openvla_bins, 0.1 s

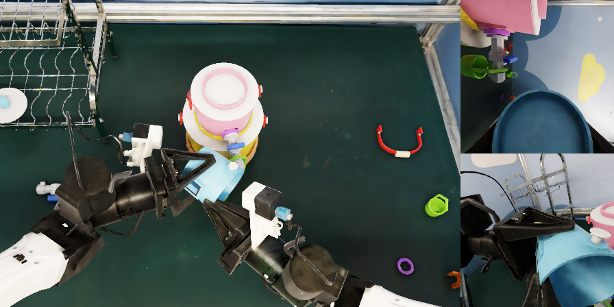R -28 79 664, -74 -62 26, 62 -50 60, 4. L -41 32 696, 92 -28 28, 13 -47 -87, 79. Camera 866, 5 -43 -90

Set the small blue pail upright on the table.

128 128 128 128 129 128 0 128 128 128 129 127 127 236
